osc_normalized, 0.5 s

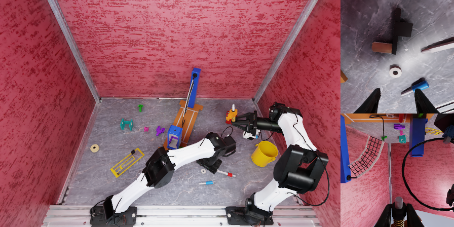R 342 -250 272, 31 91 -27, -95 32 0, 19. L 205 -131 66, 1 -1 -100, -61 -80 0, 48. Camera -127 61 893, 64 -1 -77, 0 -100 1

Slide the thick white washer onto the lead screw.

[0.000, 0.001, 0.009, -0.003, -0.010, -0.002, 1.00, 0.004, -0.001, -0.004, 0.000, 0.000, 0.000, -0.10]
